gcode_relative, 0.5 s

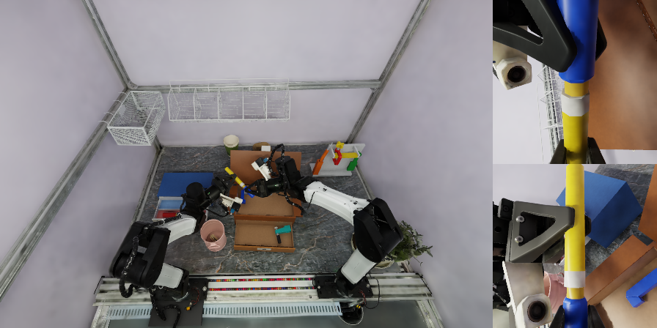R 317 43 195, 10 91 -41, 62 -38 -68, 17. L 364 106 212, 69 -72 -1, 17 19 -97, 15. Camera -115 52 888, 63 0 -77, -1 -100 -1

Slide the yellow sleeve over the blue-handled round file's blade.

T1 G91 G1 X-6.7 Y-5.0 Z2.4 A-9.0 B9.6 C-0.6 S0.0
T2 G91 G1 X0.7 Y0.7 Z-5.4 A-8.3 B7.9 C-0.6 S0.0
